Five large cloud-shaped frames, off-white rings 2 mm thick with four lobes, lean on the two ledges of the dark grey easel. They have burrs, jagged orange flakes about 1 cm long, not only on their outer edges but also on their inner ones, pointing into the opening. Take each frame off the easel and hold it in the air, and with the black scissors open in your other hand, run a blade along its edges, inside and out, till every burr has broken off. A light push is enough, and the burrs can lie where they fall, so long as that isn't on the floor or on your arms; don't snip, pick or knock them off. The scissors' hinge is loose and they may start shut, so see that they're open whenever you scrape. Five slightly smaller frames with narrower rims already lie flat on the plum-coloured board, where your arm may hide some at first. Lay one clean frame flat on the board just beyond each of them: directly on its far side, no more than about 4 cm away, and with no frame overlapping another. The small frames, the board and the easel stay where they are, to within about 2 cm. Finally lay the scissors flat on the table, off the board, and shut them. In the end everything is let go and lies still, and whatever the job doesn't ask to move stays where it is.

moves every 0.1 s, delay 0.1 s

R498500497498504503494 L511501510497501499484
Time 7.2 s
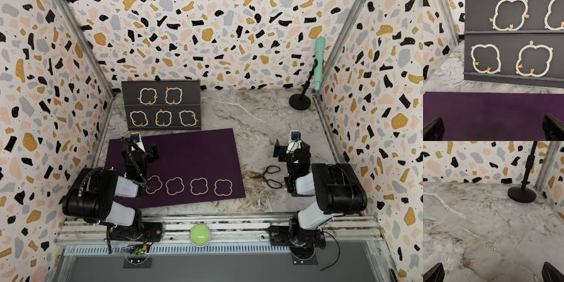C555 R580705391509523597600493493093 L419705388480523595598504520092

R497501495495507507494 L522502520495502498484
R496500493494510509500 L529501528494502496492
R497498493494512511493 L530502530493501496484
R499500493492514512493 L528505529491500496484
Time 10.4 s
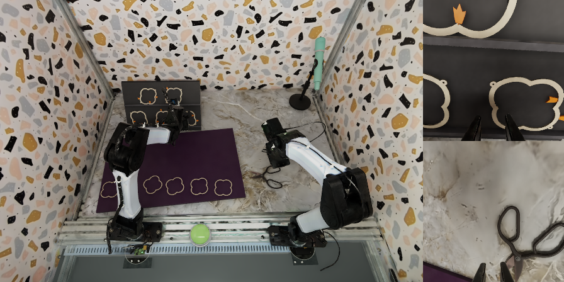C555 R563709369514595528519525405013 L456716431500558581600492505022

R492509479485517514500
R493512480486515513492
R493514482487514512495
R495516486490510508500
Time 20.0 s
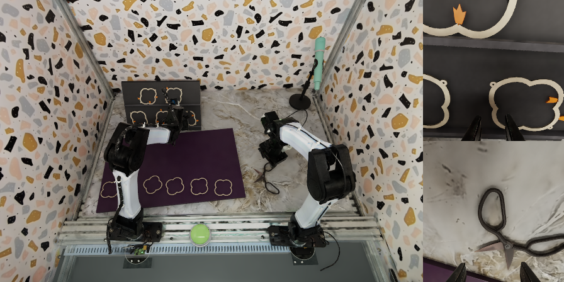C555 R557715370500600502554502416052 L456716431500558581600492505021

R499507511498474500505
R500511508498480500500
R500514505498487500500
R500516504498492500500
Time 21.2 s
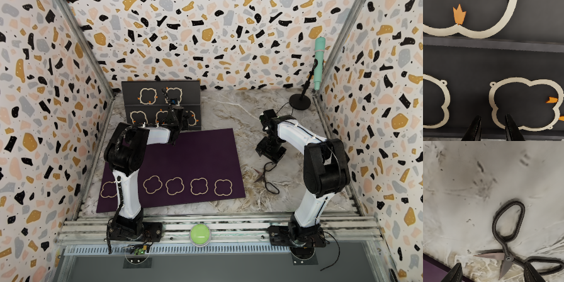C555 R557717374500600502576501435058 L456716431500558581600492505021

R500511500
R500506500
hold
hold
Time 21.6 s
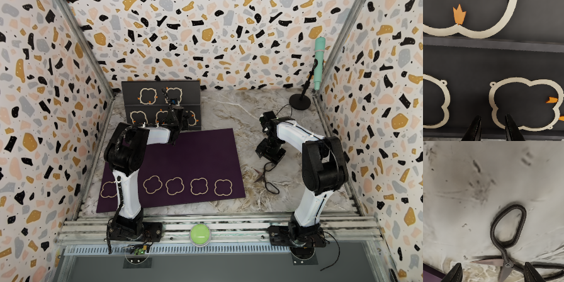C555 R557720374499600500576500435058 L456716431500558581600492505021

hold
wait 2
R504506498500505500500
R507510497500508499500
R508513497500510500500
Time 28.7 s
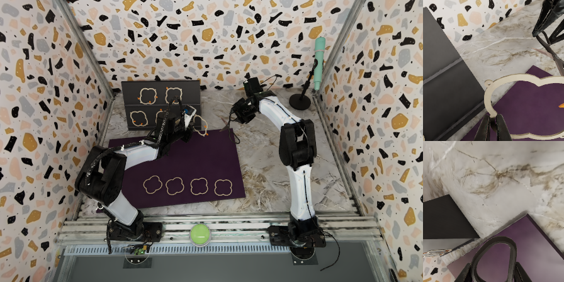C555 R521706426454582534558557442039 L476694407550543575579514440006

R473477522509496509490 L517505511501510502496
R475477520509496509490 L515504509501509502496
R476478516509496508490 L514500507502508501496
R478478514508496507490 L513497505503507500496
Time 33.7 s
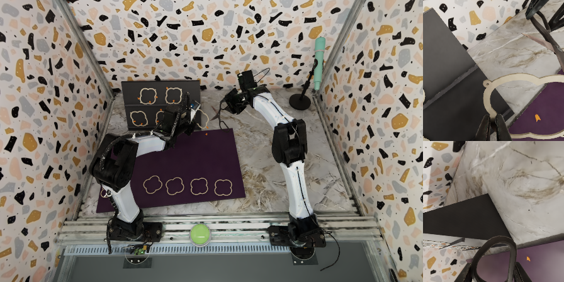C555 R510699437443571542554570454039 L476697420539543581580528447005

R481493482495488512490 L509480503508504494496
R486496487496492508490 L511483501507506494496
R493499492498495504490 L512484499506506494496
R499502497500498500490 L508487500505504496496
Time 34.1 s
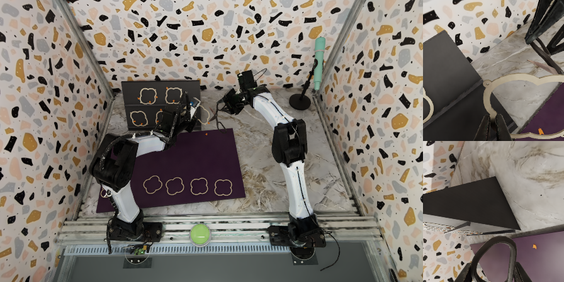C555 R506697434434567535552574457039 L477692421542536583580529447005

R501503499501498499490 L504488501505502497496
R501503499 L505488501505502497496
R501503498 L506486500505503496496
R500503498 L508485499506505496496
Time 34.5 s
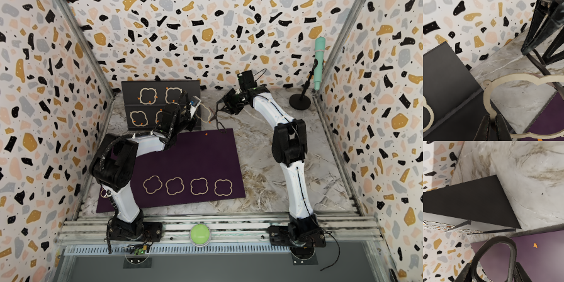C555 R506697433434566535552574457039 L479689421545532583579529446005

R500503498 L509485499506505495496
R505506502502501496490 L504491499503503497496
R510508506503504492490 L500498500501500499496
R515510510504506490490 L494507500497497501496
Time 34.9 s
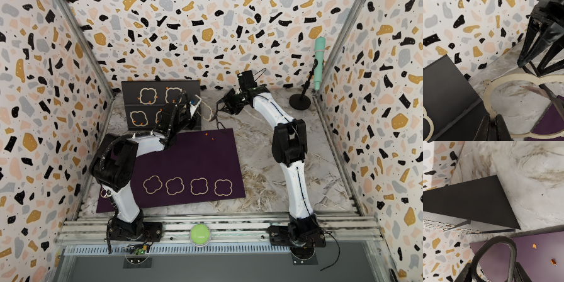C555 R506697433434566535553574458039 L481686421549527583578529445005

R517510511505507489490 L491512500495495503496
R517509510504507489490 L490515500494494504496
R514508509504506490490 L489517499493494504496
R513506508503506491490 L489516499494494504496
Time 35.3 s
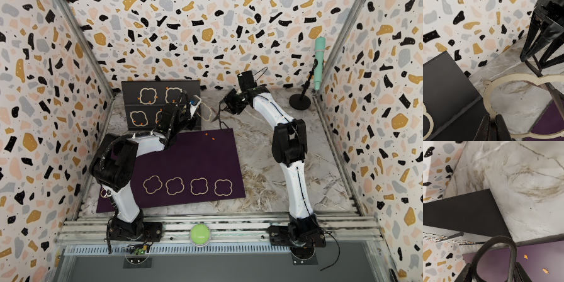C555 R510699436442571541557571459039 L480687421547529583579528445005

R512505507503505493490 L489515499494494504496
R507504504501504496490 L494512498495497502496
R503502501499503500490 L498509497496499501496
R500501499498502502490 L500506497497501500496
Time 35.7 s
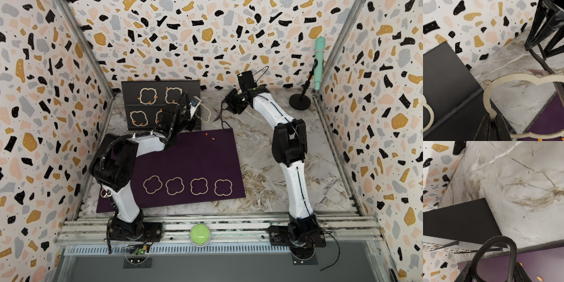C555 R512700438447573544559569458039 L479690421545532583579529446005

R500501499498502502490 L500506497
R499501499498502501490 L500506497
L499506497
L499506497
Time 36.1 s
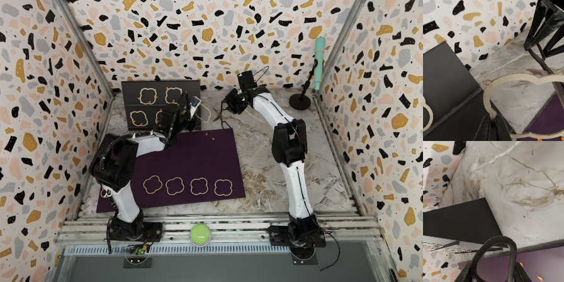C555 R512700438447572544559569458039 L479690421545533583579528446005

L499506497
L499505498
L499505498
L499503498
L499502499
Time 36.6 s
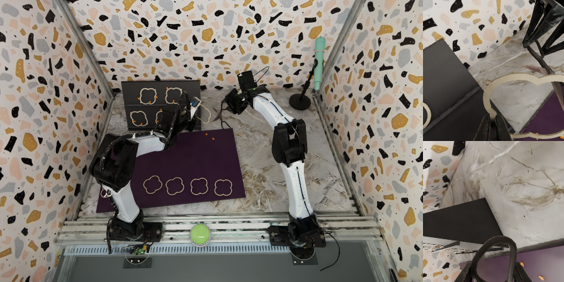C555 R512700438447572544558569456039 L479691421545534583579528445005

hold
hold
hold
R497499497498500504490 L495498491495498501496
R494498495495501507490 L491495483490497503496
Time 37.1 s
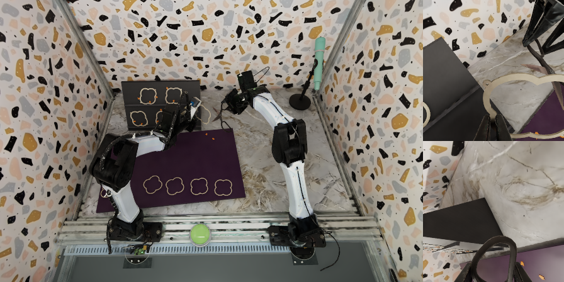C555 R512700437447573544557569456039 L479691421545535582579528445005

R493498495495500507490 L488494476486495504496
R494498496497500505490 L488493474484494505496
R496498497498499503490 L491502474482493506496
R497499498 L494511474479492507496
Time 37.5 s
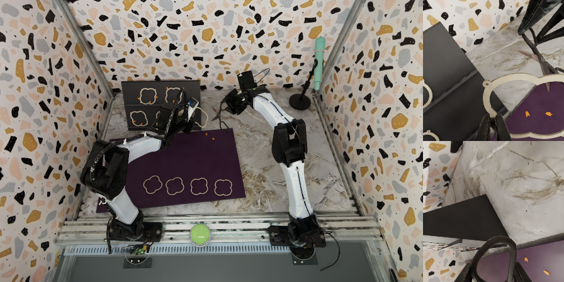C555 R511700437445572542554569452039 L475690414541547578580523444005

R497499498 L496520472478492508496
R497499498 L498522470477492509496
R498499499 L497521470478491509496
L497519471478491509496
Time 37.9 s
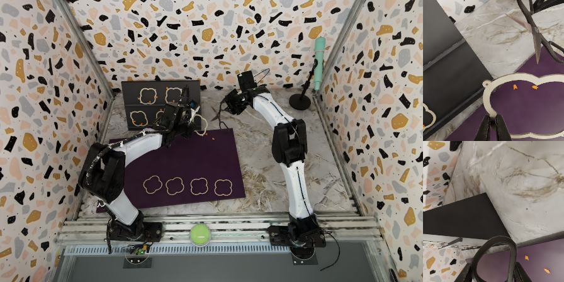C555 R510699436444572541553570452039 L474695406533565568582516445005

L496520471478491509496
L496523471478491509496
L495528470477491510496
L495532469475491511496
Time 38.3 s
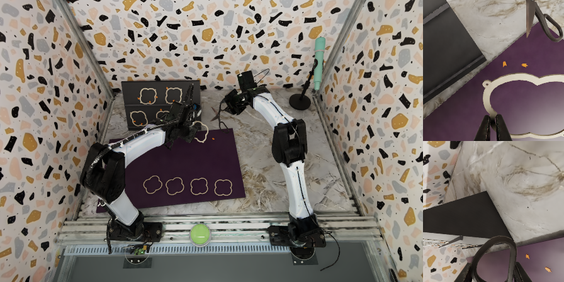C555 R510699436443571541553570452039 L474699399525579556584511448005

L495531468475491511496
L495528468476491511496
L495527467476492511496
L495526466476492511496
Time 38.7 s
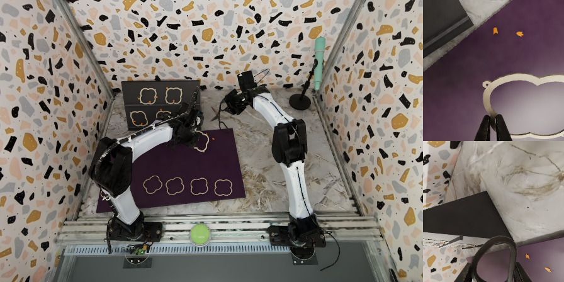C555 R510699436443571541553570452039 L474706391515592537588505452005

L495526466476492511496
L495526464476493511496
L496527464476493510496
L497527465476494510496
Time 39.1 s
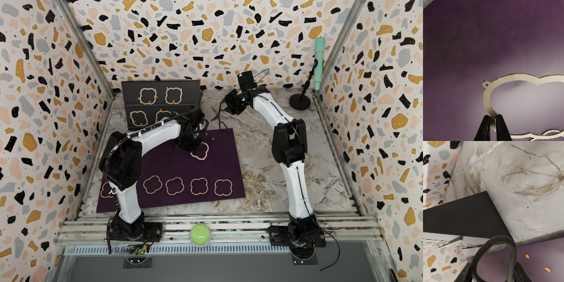C555 R510699436443571541553570452039 L474713383505598518591503458005

L497519473482495508496
L497519479486497506496
L498518485490498505496
L498520487491499505496
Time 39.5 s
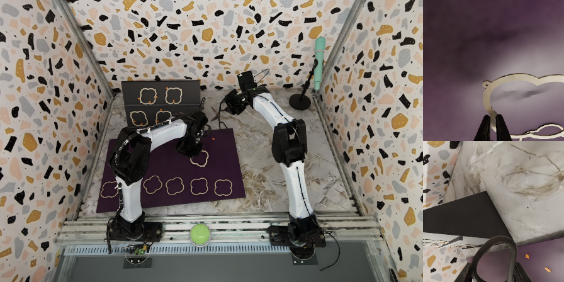C555 R510699436443571540553570452039 L473719378500600504593502462005

L498521488492499505496
L498519489493500504496
L499517490494500504496
L498515490494500504496
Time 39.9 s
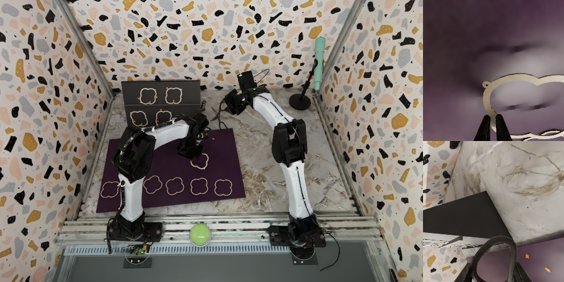C555 R510699436443571540553570452039 L473723377498600499593501464005

L497516490494500504496
L497517490495501504496
L497517490496501504496
L497516490496501504496
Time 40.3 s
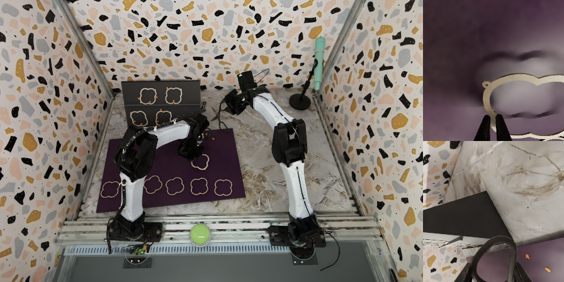C555 R510699436443571541553570452039 L474726377498600499593501464005

L497513490496501504496
L497511491496501504496
L497510490496501504496
L496510489495501504496
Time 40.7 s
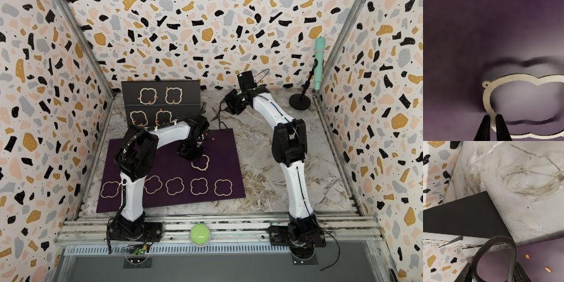C555 R510699436443571541553570452039 L474727377499600499593501464005

L496510489495501504496
L496508490496501504496
L497505492497500503496
L497501495498500502496
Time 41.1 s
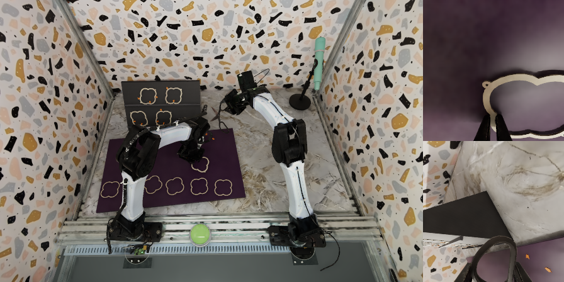C555 R510699436443571541553570452039 L474729376497600496593502463005

L498499497
L498499499
hold
hold
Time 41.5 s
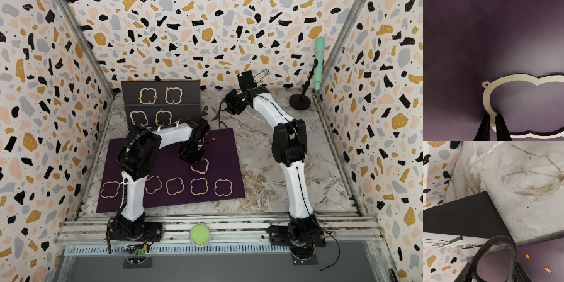C555 R510699436443571541553570452039 L473729374496600495593502463005

hold
hold
L500500502500500500514
L500500501500500500511
L501499501500500500508
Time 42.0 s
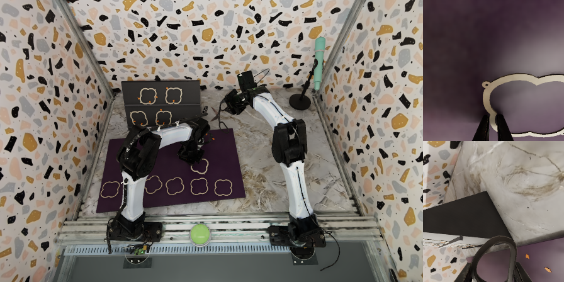C555 R510699436443571541553570452039 L473729374495600494593502463012

L501499501
L501499501
hold
L501480501
L501461501
L493461514507498498500
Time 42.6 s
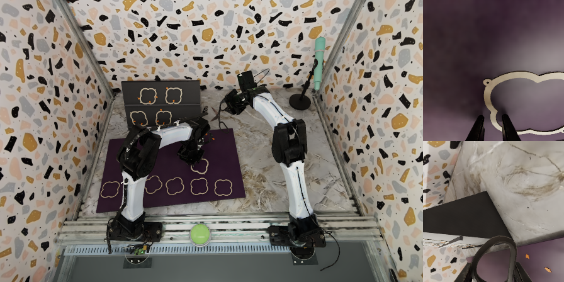C555 R510699436443571541553570452039 L473728374495600494593503463016

L483468524514497497500
L480478521514497497500
L475482530518496497500
L475484538522497497500
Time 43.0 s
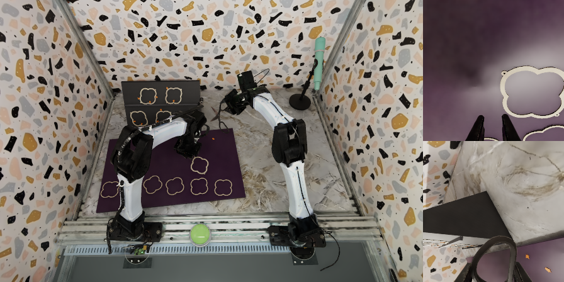C555 R510699436443571541553570452039 L470720379497600500594503467016

L481486534520498497500
L480483539523498497500
L480480544525498496500
L482481538523498497500
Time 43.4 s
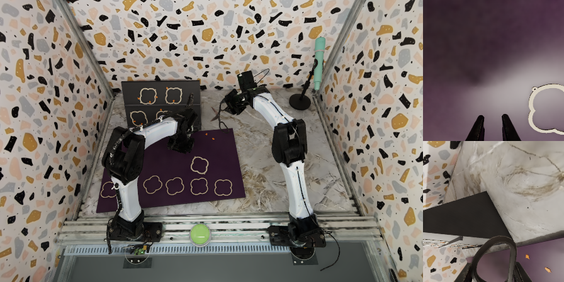C555 R510699436443571541553570452039 L464720385498599512596505471016

L480479542525498496500
L479478545526498496500
L482479540524498497500
L480476544526497497500
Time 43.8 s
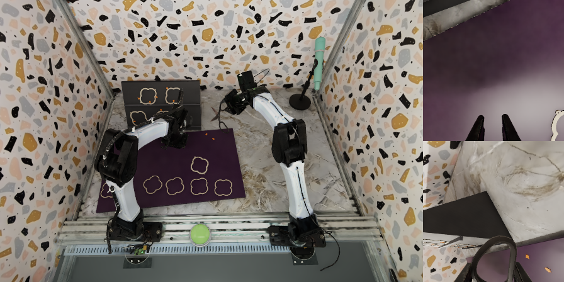C555 R510699436443571541553570452039 L456719395501596529597506477016

L480474547528497497500
L482474541525498497500
L479472545527497497504
L479471548529497497500
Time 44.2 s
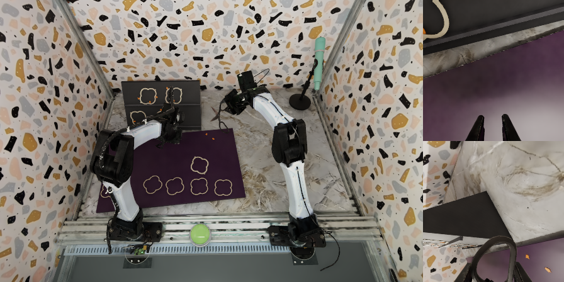C555 R510699436443571541553570452039 L450718404501590543598507482017

L483472541526498497500
L486475543527497497500
L490478543527497497500
L492483542526497498500
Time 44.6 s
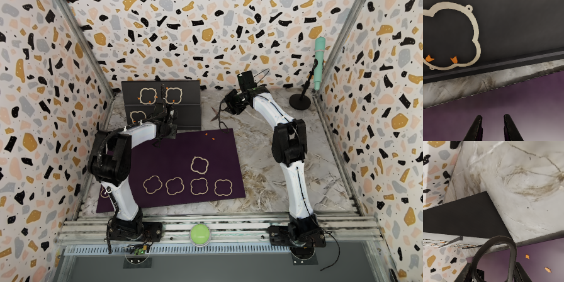C555 R510699436443571541553570452039 L445716414502581558599506487019

L493489538523497498500
L494493533520497499500
L495492528518498499500
L495490525517498500500
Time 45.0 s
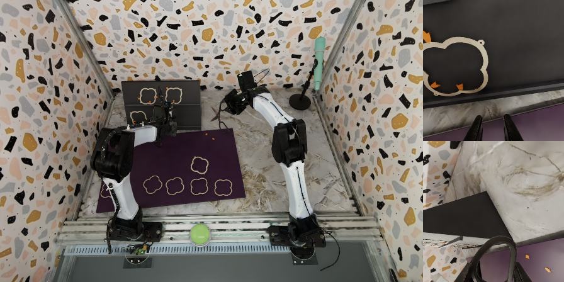C555 R510699436443571541553570452039 L445718421503573569599505490019

L494488522516498500500
L494489520515497500500
L494490519513497500500
L494491518513497500500
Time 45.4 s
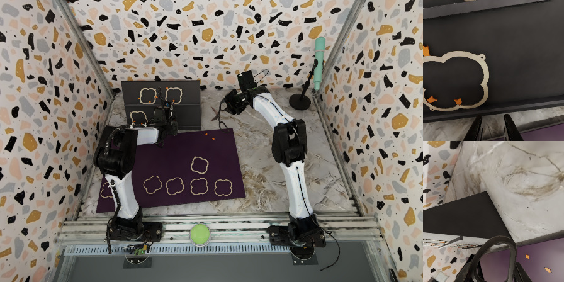C555 R510699436443571541553570452039 L445719425503567574600505492019

L494490516512498500500
L494488513511498500500
L494487511510498500500
L494487509509498500500
